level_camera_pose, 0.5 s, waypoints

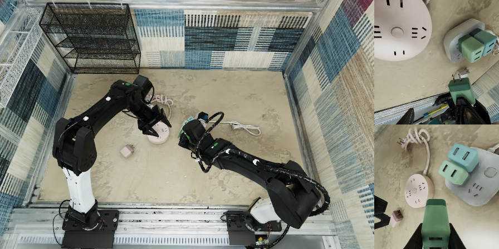R -3 821 392, -38 72 58, 84 54 -12, 26. L -93 802 416, 58 79 -22, 78 -45 43, 59. Camera 938, 1 88 48, 100 -1 0
R499705348462572558584554488026 L477701354558579478578455543059

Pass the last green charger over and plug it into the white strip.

R505705347466588533594530515000 L462706352537591484592462497061
